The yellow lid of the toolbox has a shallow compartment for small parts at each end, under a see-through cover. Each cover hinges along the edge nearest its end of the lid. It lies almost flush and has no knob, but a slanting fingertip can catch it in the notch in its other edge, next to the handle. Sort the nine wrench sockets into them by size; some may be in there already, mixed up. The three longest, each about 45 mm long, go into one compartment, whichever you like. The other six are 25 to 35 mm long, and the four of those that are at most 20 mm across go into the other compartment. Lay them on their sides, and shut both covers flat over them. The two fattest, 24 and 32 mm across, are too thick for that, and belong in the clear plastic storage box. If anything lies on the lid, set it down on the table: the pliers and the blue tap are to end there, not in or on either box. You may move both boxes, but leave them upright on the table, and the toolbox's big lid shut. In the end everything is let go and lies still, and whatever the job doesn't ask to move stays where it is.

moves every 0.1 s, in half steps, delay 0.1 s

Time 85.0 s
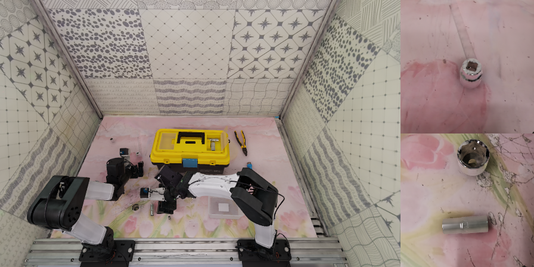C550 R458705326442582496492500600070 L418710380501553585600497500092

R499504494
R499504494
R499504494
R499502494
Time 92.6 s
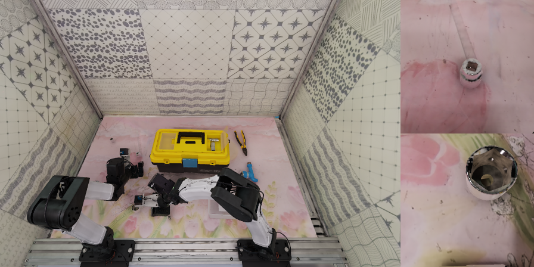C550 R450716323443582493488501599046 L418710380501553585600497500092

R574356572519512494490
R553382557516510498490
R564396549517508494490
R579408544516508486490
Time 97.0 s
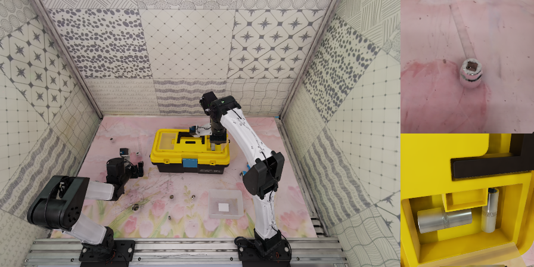C550 R522666384506596527504473596046 L418710380501553585600497500092

R500514498496500499490
R501528496494500497490
R501534494492500497490
R499540496492500497490
R498532500
R496530501496500499490
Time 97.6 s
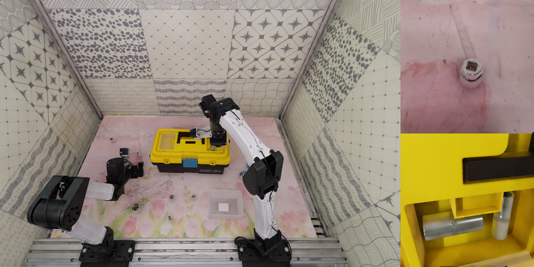C550 R523670383508597523503476597046 L418710380501553585600497500092

R496526501
R496520501
R496526501496500499490
R498522500
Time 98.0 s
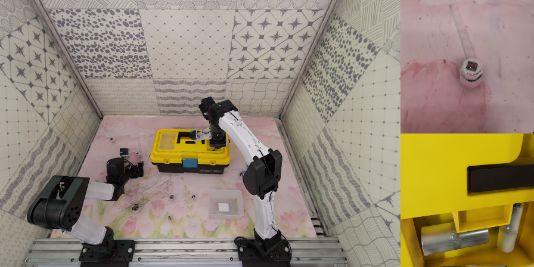C550 R522673383509597522503478597046 L418710380501553585600497500092

R498518502
R498520500
R498520500
R498516500
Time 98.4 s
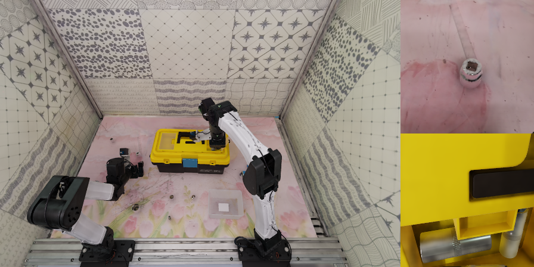C550 R522674383509597522503478597046 L418710380501553585600497500092

R498512500
R498512498
R498512498
R498508498
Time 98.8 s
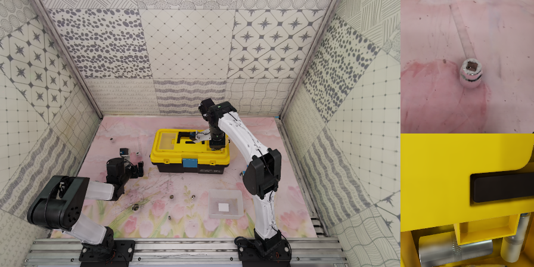C550 R522675383509597521503478598046 L418710380501553585600497500092

R498504500
hold
hold
hold
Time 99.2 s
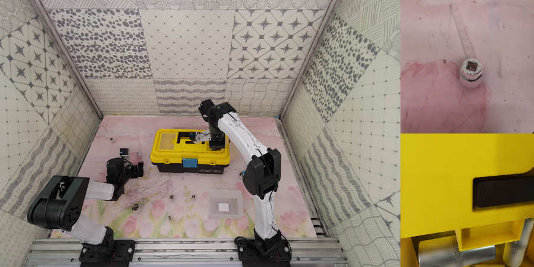C550 R522676383509597521503478598046 L418710380501553585600497500092

hold
hold
R500500498498500500514 L506476517497504496500
R500498498498500500509 L514452532493506491500
R500498498498500500508 L520426547492510487500
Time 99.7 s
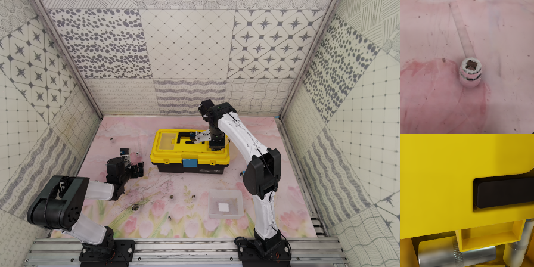C550 R522676383509597521503478598051 L418709381502554584600497499092

L516440534494508487500
L516452514485508488500
L518462498477508487500
L524440505478508485500
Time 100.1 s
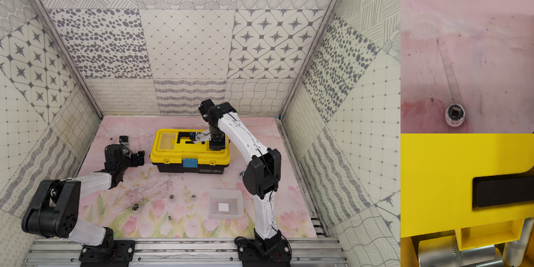C550 R522676383509597521503478598055 L421698388508554583600492495092

L518442504485506488500
R498504500 L523444495483506490500
R498504500 L529450481477506491500
R498504502 L535434482477508489500
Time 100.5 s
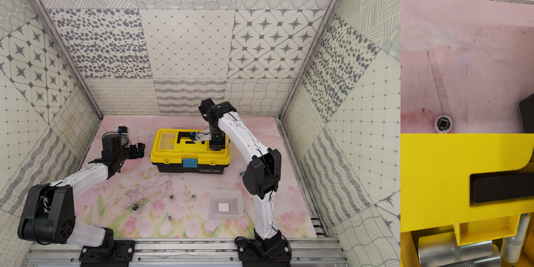C550 R522675383509597521503478598055 L423687391513558580599487493092

L530440486485506492500
R499474504504500501500 L549434476480506497500
R499446506506500503500 L571434467471504502500
R503424488511502509500 L584436472467502508500
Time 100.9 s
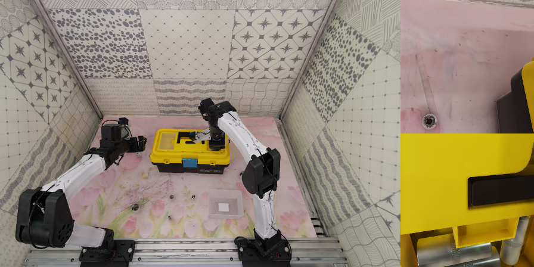C550 R522674384508597522503478597055 L430676390518563576598483490092

R510422465510502515500 L577454480464496514500
R515426443508504519500 L561496480455490520500
R521420430511506524500 L547526478451488524500
R524418422513508528500 L539528479451488524500
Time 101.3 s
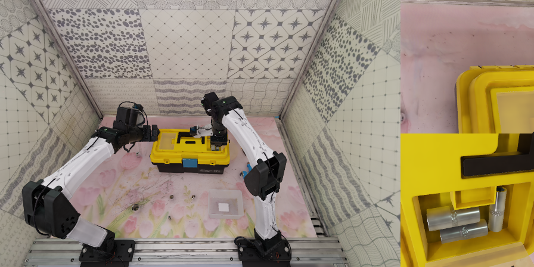C550 R523664381503597526505474597055 L447663391519571568598486488092

R524428420512508530500 L535522480455490522500
R535448432513514528500 L527524479459490521500
R546466439511520526500 L521528474461492519500
R553480446509524523500 L516534472461492519500
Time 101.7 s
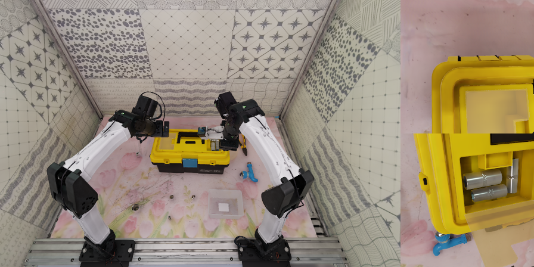C550 R529655368493595529512472595055 L456663392512583555599491491092

R560492457510528519500 L509530475467492518500
R563504464510530515500 L505528474472492517500
R567512466508532513500 L499526474476494515500
R567518468509532509500 L493520479482494512500
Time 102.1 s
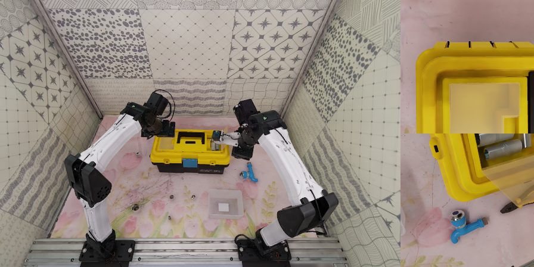C550 R541655359491595531528472592055 L460665391507590544600495494092

R565520468509532507500 L490516483487496510500
R565522468511532505500 L490514485491496509500
R541510481512522503500 L491510489493496507500
R541512477512522502500 L493510491495498507500
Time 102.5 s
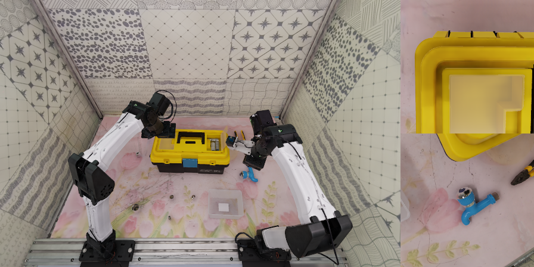C550 R553660352495595532543473586055 L460666389505591540600497495092

R548518474514524498500 L493510493495498507500
R564530460513532494500 L495510495495498505500
R548514474513524494500 L496508498496498503500
R545514476515524492500 L498504498
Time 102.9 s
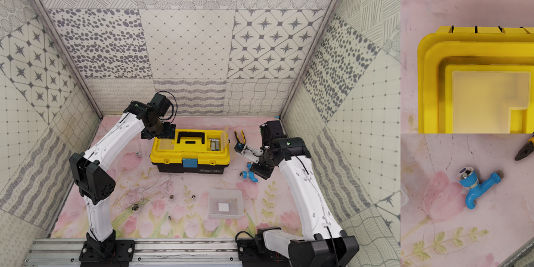C550 R560664346500594534553471580055 L459668388502592538600499496092

R548522474515526490500
R555532465513528490500
R548518472513524490500
R539512481515520490500
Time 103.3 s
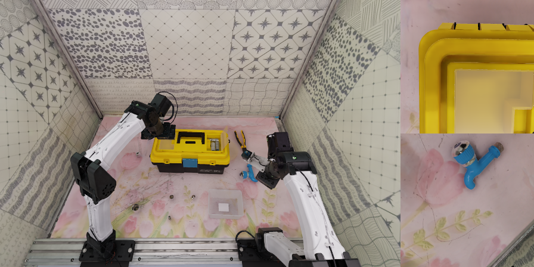C550 R567668340507593537560467573055 L459668388501593537600500496092

R532514486513518490500
R530516486511516491500
R528510489511516491500
R523508495511514493500
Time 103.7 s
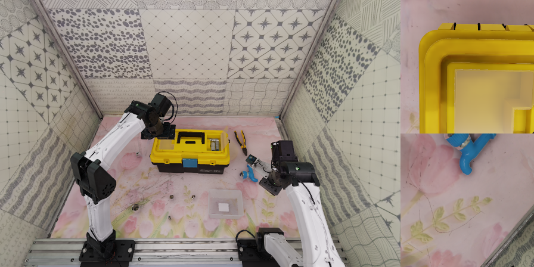C550 R571671336513591538564463568055 L459668388501593537600500496092

R516506498511510495500
R516506498511510495500
R518506498511510493500
R519508496509510493500
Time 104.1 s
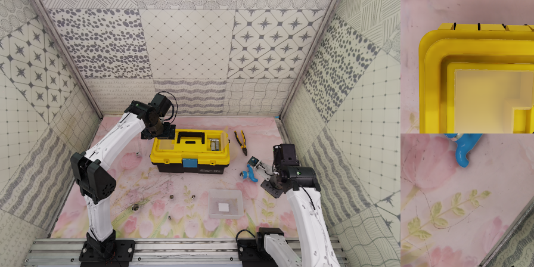C550 R573672334515591539565461565055 L459668388501593537600500496092

R519508496509510493500
R514504500509510495500
R510502503509508495500
R507500505508506497500
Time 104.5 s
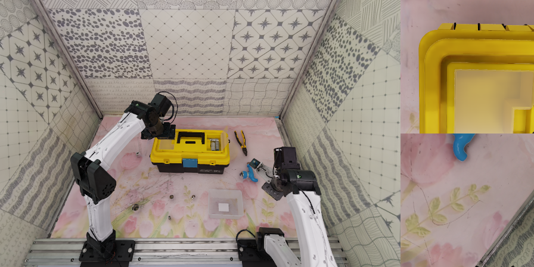C550 R574673333518590539566460563055 L459668388501593537600500496092

R507500505508506497500
R507500505508504497500
R505500505508504497500
R505498505506504499500
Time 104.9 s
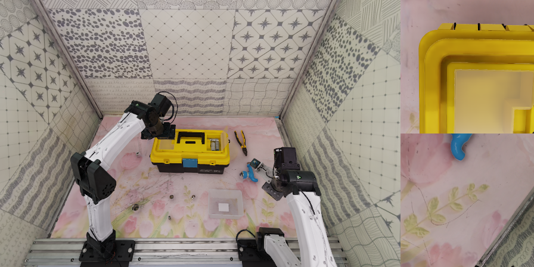C550 R575673333519590540567458562055 L459668388501593537600500496092

R503498504
R501500504
hold
hold
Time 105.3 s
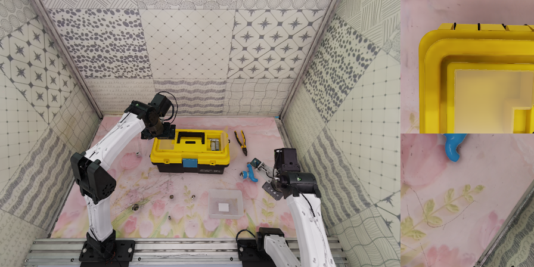C550 R575673334520589542567457560055 L459668388502593537600500496092

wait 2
L502508500
L502518500498502502500
L502520498
L501528496494500503500
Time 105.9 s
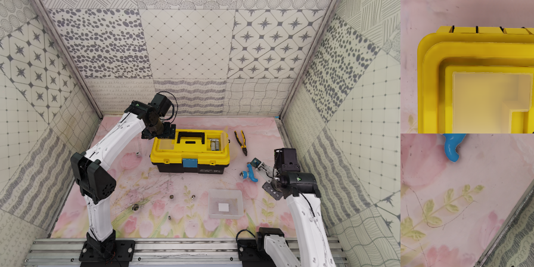C550 R575673334520589542567456560055 L459668389502592538600499496092

L499532494494500503500
L499534496494500503500
L497536496492500503500
L499532496494500501500
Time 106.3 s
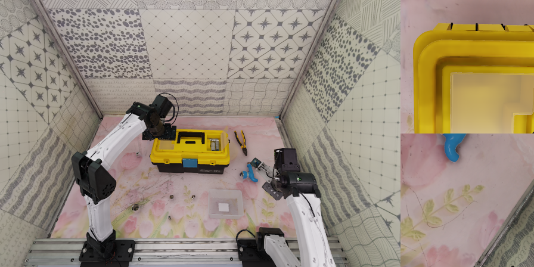C550 R575673334520589542567456560055 L459670388502593537600500496092

L499534496494500501500
L497532496494500501500
L497524496
L498518498
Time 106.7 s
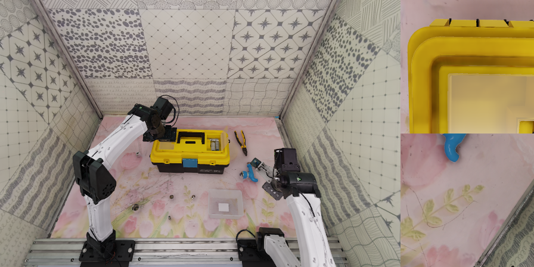C550 R575673334520589542567456560055 L460673388501593536600500496092

L497516496
L495514495
L495516493
L495514493
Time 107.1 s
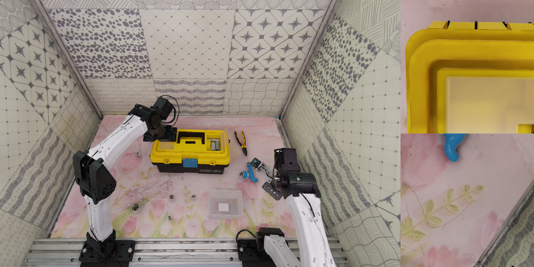C550 R575673334520589542567456560055 L460673389502593537600500496092

L495512495
L496504498
hold
hold
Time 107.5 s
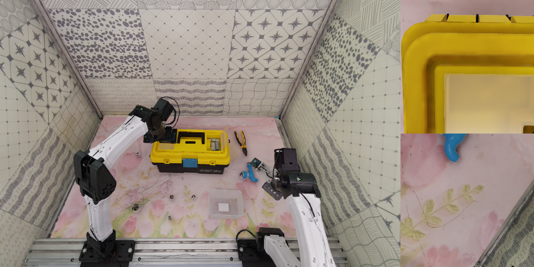C550 R575673334520589542567456560055 L460675388501594535600500496092

hold
hold
L500498500500500500495
L500498500500500500495
L500496500497500494493
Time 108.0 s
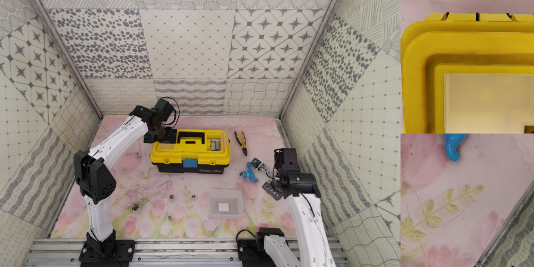C550 R575673334520589542567457560055 L460675388501594535600500496089

L500494500493502489493
L500492500490502481493
L498488500487502472493
L500484498484504466493
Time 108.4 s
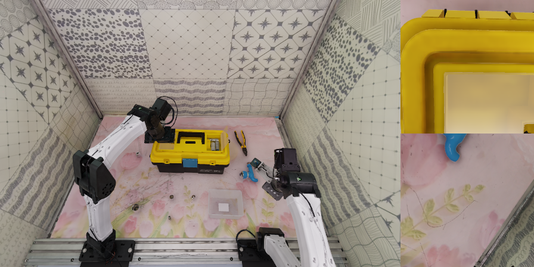C550 R575673334520589542567457560055 L460675388507595531600494496079

L502480498485506462493
L500478498483506460495
L500478498483506458495
L498480498485508456506
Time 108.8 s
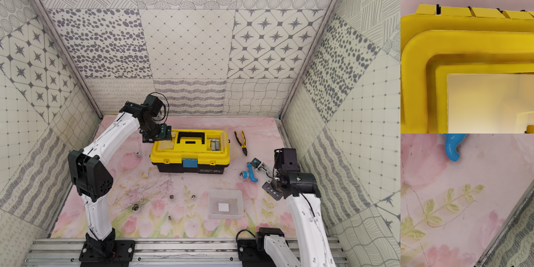C550 R575673334520589542567457560055 L459674388523594524597477496079

L498480498485508456500
L496482498487508458500
L496484498489506462500
L499488496492506471500
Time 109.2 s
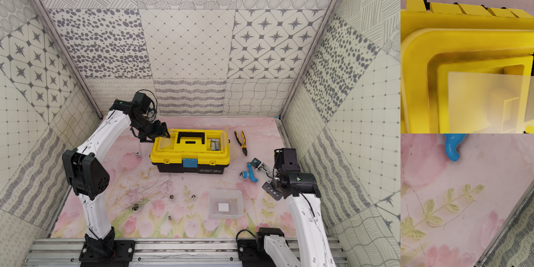C550 R575673334520589542567457560054 L458671388543588517590457496077

L501494496493506477506
L504496497496506485516
L506496497497506490517
L515490496500504498511
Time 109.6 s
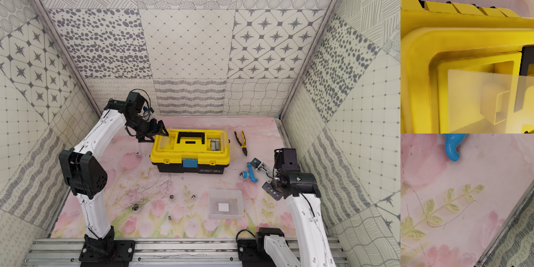C550 R575673334520589542567457560054 L458670388552584515585448497086

L521484497502502502500
L522476499508498517500
L522472501514494530500
L516480500514492534500
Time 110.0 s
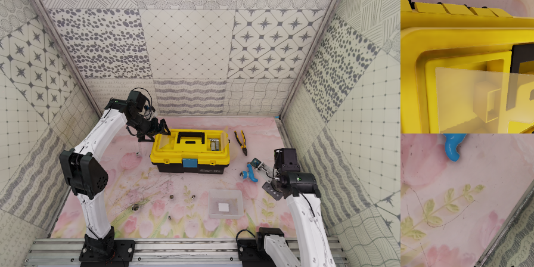C550 R575673334520589542567457560054 L460668388550585517587450495091

L502492500512490534500
L489498505510488534500
L487498506512488532500
L490496499513490538500
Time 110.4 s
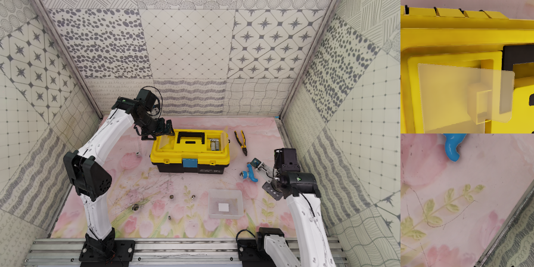C550 R575673334520589542567457560054 L462666387536590523593465494091

L493500489514492546500
L490500481514492550500
L485500476512492552500
L474496479514492552500
